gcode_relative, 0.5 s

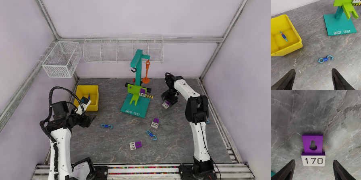R 457 -206 34, -3 5 -100, -78 -63 -1, 68. L 267 316 203, 64 -30 -70, -44 -90 -2, 69. Camera -102 56 877, 63 -1 -77, -1 -100 1

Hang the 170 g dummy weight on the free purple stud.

T1 G91 G1 X-0.7 Y1.0 Z-10.7 A0.0 B0.0 C0.0 S68.0
T2 G91 G1 X0.0 Y0.0 Z0.0 A0.0 B0.0 C0.0 S69.7
